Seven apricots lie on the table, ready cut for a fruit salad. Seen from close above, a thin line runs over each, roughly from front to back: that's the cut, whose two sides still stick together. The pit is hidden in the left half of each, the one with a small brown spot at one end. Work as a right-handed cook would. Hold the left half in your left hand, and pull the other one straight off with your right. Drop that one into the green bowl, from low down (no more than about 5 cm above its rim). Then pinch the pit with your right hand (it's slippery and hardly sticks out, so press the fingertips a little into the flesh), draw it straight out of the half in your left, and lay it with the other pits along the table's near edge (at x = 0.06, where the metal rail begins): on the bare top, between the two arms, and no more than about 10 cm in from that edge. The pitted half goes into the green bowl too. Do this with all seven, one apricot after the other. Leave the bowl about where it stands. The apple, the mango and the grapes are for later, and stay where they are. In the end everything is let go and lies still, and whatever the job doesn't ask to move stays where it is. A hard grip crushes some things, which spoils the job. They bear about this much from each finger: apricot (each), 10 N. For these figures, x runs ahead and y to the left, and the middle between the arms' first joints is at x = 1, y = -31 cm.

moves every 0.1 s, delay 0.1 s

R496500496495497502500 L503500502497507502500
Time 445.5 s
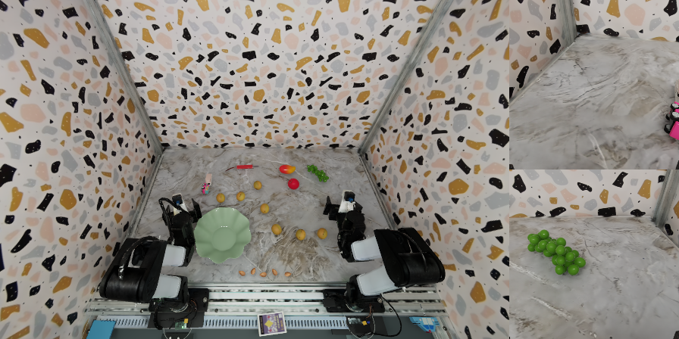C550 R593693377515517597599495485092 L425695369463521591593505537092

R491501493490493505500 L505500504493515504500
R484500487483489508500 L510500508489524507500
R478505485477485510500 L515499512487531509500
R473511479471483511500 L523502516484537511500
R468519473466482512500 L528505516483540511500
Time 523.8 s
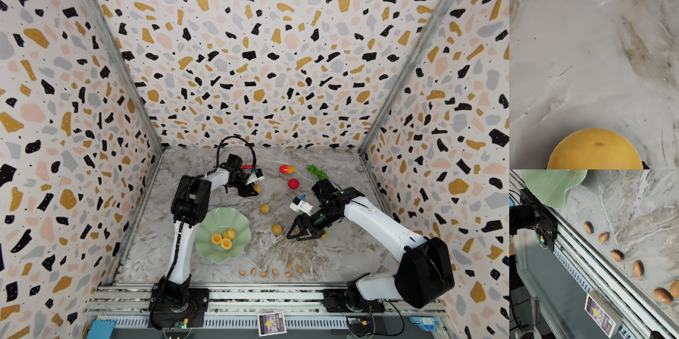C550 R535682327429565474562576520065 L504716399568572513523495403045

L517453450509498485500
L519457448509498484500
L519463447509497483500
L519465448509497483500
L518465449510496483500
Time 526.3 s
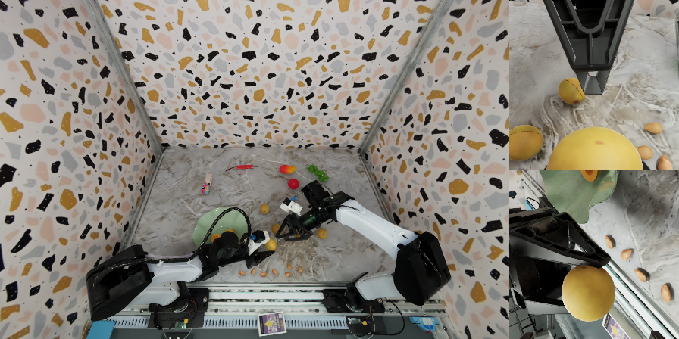C550 R525683328424558473556581517065 L517692324590531531533500405045

hold
hold
R497503498
R494505497
R490507496
R487507497
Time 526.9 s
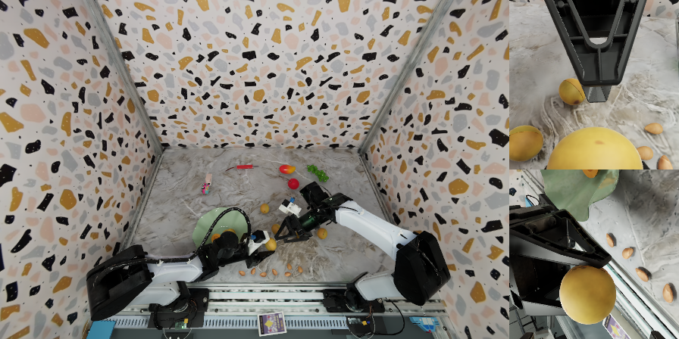C550 R524684326424558471555581517065 L517692324590530531533500405045

R486508499
R486508501502503500500
R488508503502503499500
R489508505503503499500
R491506506503503499500
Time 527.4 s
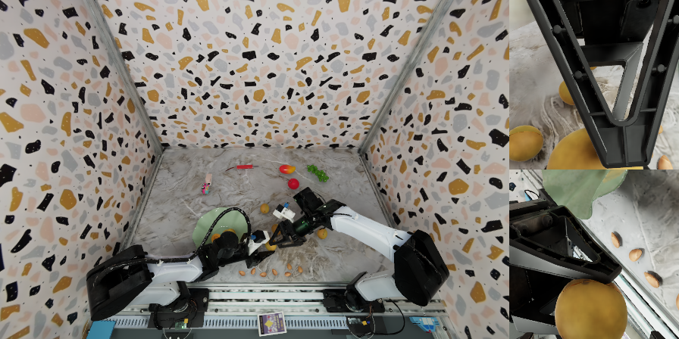C550 R519687323424557469554582517065 L517692324590530531533500405045

R494506506503503498500
R497505507503503498500
R498504507503503498500
R500504507502503498500
R500503506502503498500
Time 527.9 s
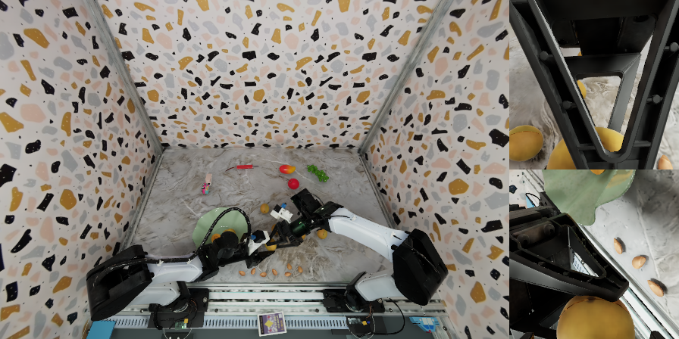C550 R517688323423556470554583517065 L517692324590531531533500405045

R500503505502503498500
R501503505502502498500
R501502504502502498500
R500501503
R500500502
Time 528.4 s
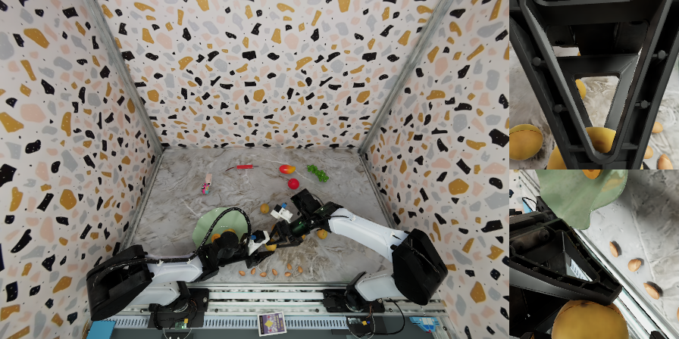C550 R517689324423558472556581517065 L517693324590531531533499405045

hold
hold
hold
hold
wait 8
R500499500500500500473
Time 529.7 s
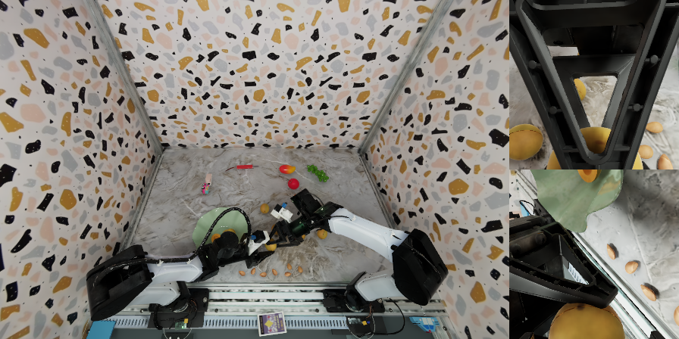C550 R517689325424559473556581517065 L517693324590531531533499405045

R500499500500500500473
R500499500500500500485
hold
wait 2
R507495503
R514489505
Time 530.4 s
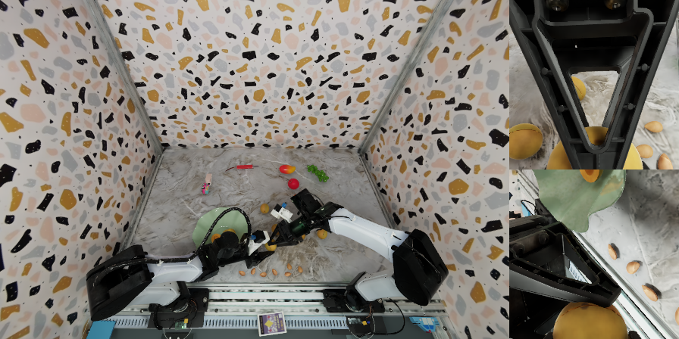C550 R517689325424558473556581517040 L517693324590531531533499405045

R522483508
R528479510
R528477512
R526477512499496502500
R520481510498496502500
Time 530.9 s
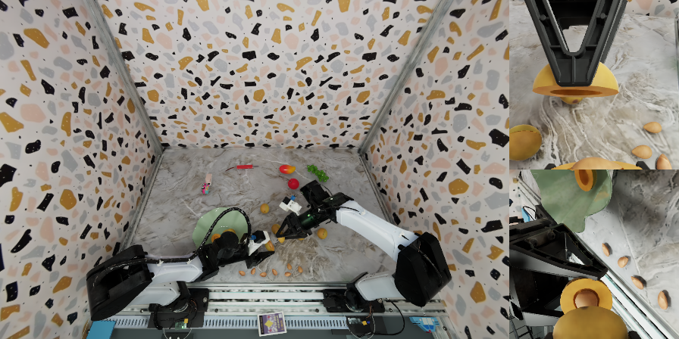C550 R525682330424560476558580518040 L517692324590531531532499405045

R514488508496496502500
R508495500495496501500
R504497498495497502500
R501498497496498502500
R500498499497499503500
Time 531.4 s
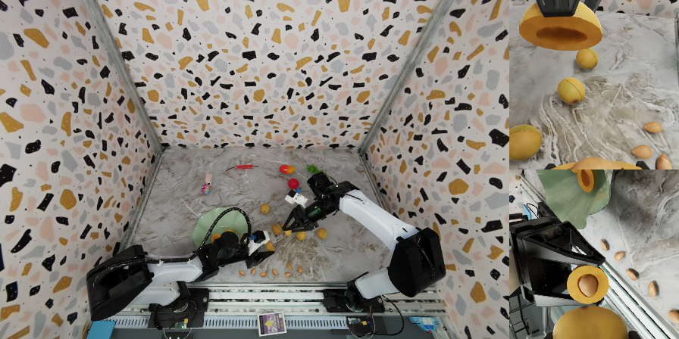C550 R530678333425561474558579519040 L517692324590531531532499405045

R499498500497499503500
R499498501497499503500
R499498501498500502500
R499498501
R500498500
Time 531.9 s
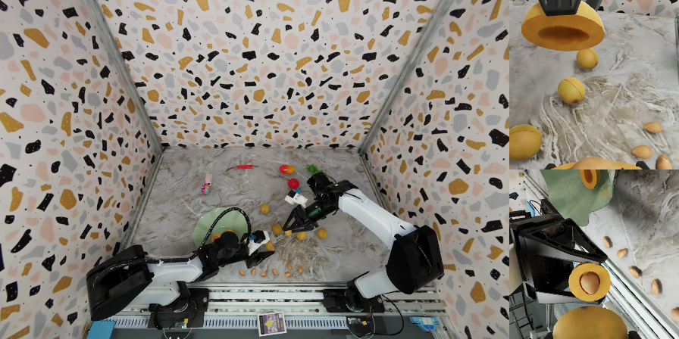C550 R530678333424559472556581518040 L517692324590531531532499405045

hold
hold
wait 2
R492500510
R485500519501500498500
R469504531501500496500
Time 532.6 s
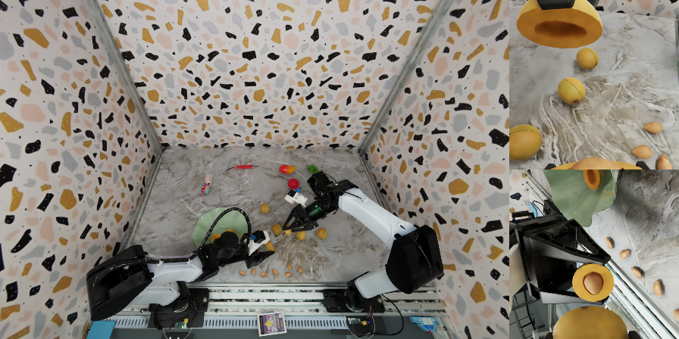C550 R529677335423558473556581518040 L517692324590531531532499405045

R457509538501500494500
R440520533503500490500
R431528529504502488500
R425534521505503487500
R424537520505505487500
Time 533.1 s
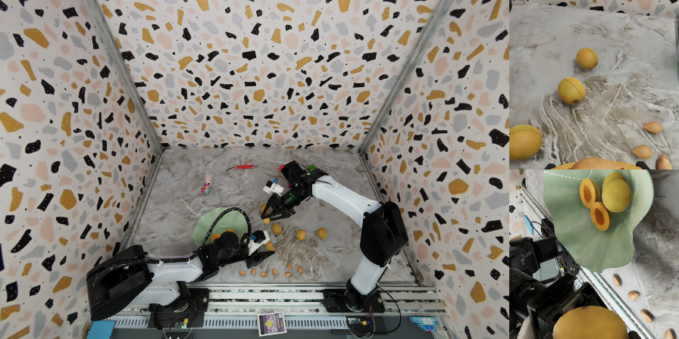C550 R508681345429563470560577521040 L517692324590531531532499405045

R424539520506506487500
R425541519507507488500
R436541517507507489500
R447541514506507490500
R465536513505506492500
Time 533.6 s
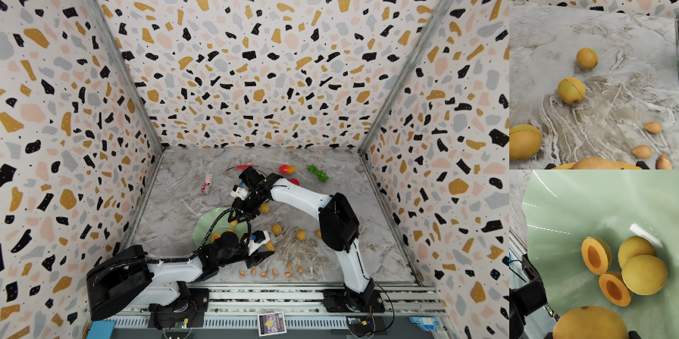C550 R479695349438573472569568525040 L517692324590531531532499405045

R476531511505506494500
R488521509504505496512
R493513508504504498513
R494508507504503499508
R494507506504503499500
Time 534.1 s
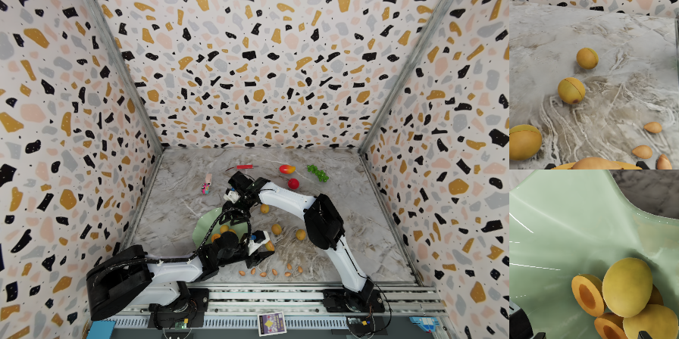C550 R472702351441576474573565523051 L517692324590531531532499405045

R495508506504502498500
R496508505504502498500
R496508503503502498500
R498507501
R499505500
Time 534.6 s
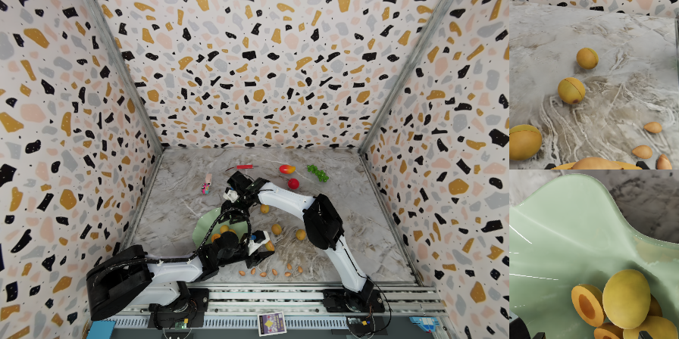C550 R471703352441577478574563524052 L517692324590531531532499405045

R501504500
R501503500
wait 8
R507491499499499501500
R512481500
R525466498499499504500
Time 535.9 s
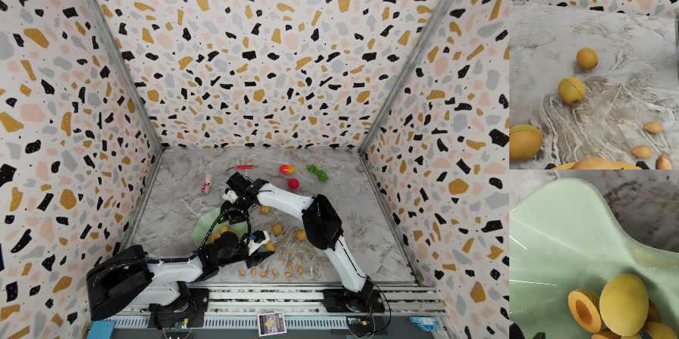C550 R471704352442578479575562523052 L517692324590531531532499405045

R535448497499498506500
R554440494500498509500
R565437491502497512500
R574452481501497512500
R574464477501496512500
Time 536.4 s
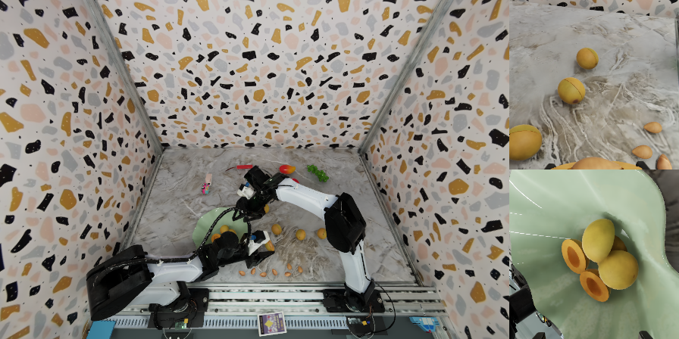C550 R490693350439575477573566521052 L517692324590531531532499405045

R570472471501495513494
R567473466501494514494
R553472458501493516479
R541472451501493518482
R523481452501493515491
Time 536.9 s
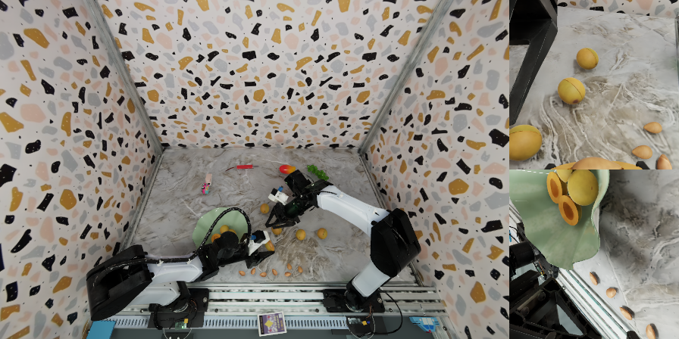C550 R518686339430568476565574520034 L517692324590531531532499405045

R511489458501495512500
R499497473502496509500
R492501484502498507500
R487501491502498506500
R487501495502499506500
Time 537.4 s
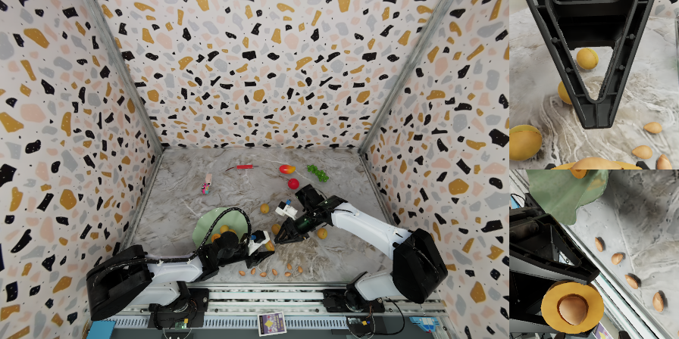C550 R522688326427562472558578522029 L517692324590531531532499405045

R490497497502500505500
R494494498501500505500
R496492499501500504500
R498492499501499503500
R499492497501499503500
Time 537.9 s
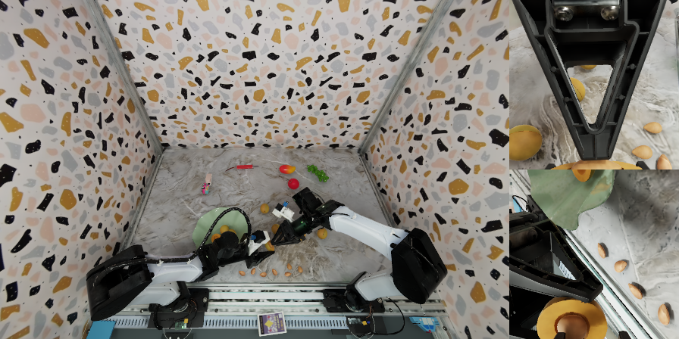C550 R519690326425561473556579523029 L517692324590531531532499405045

R499492497501499503500
R499493497501499503500
R499493497
R499495498
R500498498
hold
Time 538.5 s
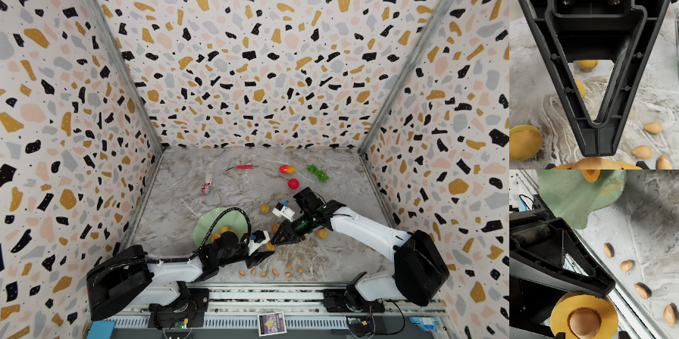C550 R519688325424559473554581524029 L517692324590531531532499405045

hold
hold
hold
R497502499
R495504499
R492507498
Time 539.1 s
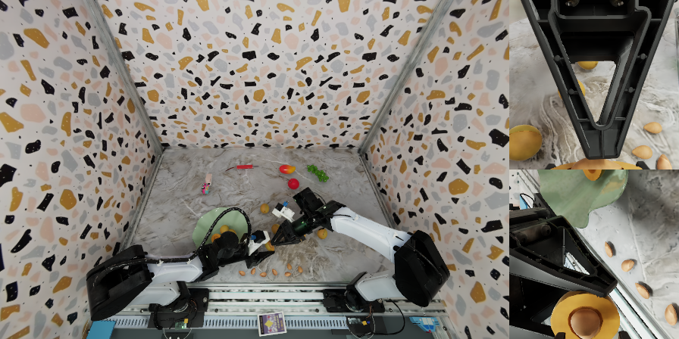C550 R519688325424559473554581524029 L517692324590531531532499405045

R490508499
R490509500 L502491502502500497500
R491509502 L504481504504500494500
R492509503 L507470505507500490500
R493508502 L510460506509500486500
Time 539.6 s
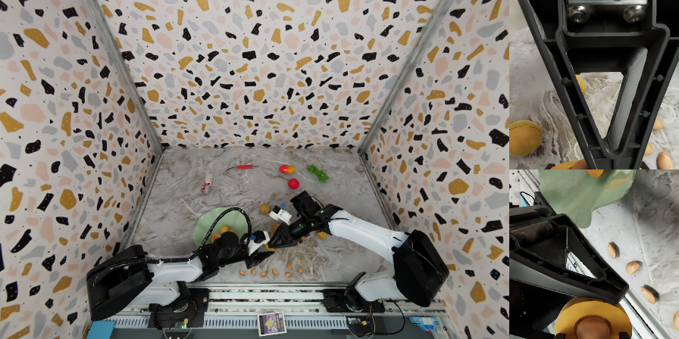C550 R516690323423558472553581523029 L517694324589533531533499406045

R493507502501500499485 L510459506509500486500
R494506502501500499485 L510459506509500486500
R495507501500500499491 L510458505509501486500
R494505500 L510458505509501486500
R494505500 L510459505509501486500
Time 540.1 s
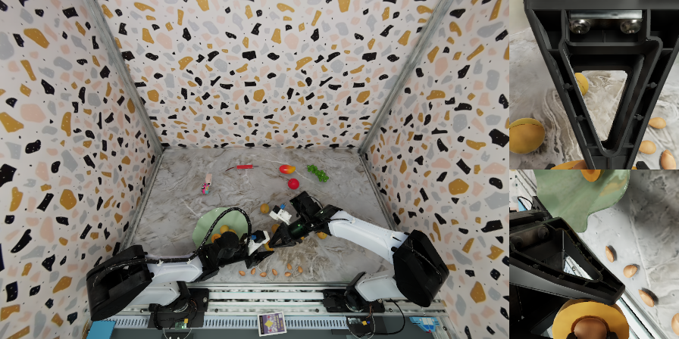C550 R516690324424559474555581522016 L516694324589533532534499406045

R494505500 L511459504509501486500
R494505500 L511459504509501486500
R494505499 L511459505509501486500
R496504500 L506477502505501492500
R498503500 L501496499501501498500
R503498502 L502495499
R509493504 L502495499
R515487506 L502494500
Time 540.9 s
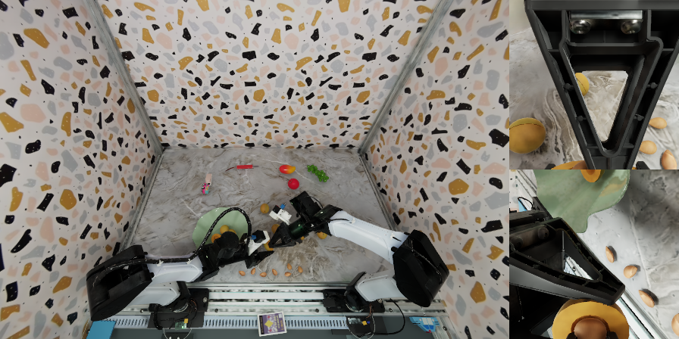C550 R516690324424559474554581523016 L516694324589533532534499406045

R519482508 L501495500
R524484506 L500497500
R526487502
R523493497
R520496495
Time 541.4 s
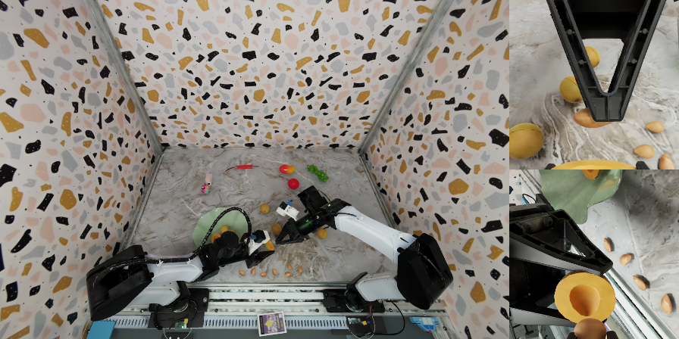C550 R523686325423558473554581522016 L517693324590532531533500406045

R512497496
R508498498
R505500499
R504500500 L499502499
R503500501 L499503499
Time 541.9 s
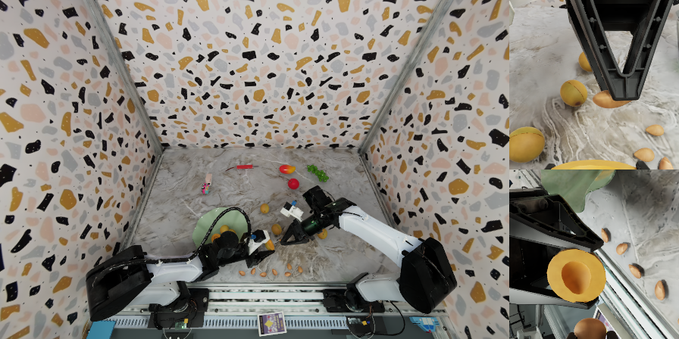C550 R526685324424559473553581524016 L517692324590530532533500406045

R503500501 L499503499
R502500501 L499503500
L499503500
L499503500
L500503499
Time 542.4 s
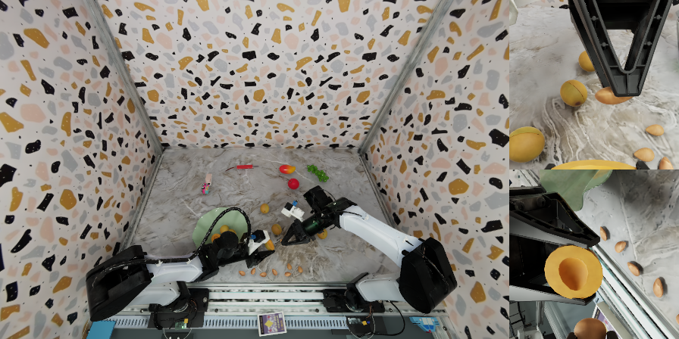C550 R527685324424559472554581523016 L517692324590530532533500406045

L500502499
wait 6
L490501503498498504500
L480501507496496507500
R504506497504502494500 L462503512492493513500
R508512493508505489500 L448506517489491518500
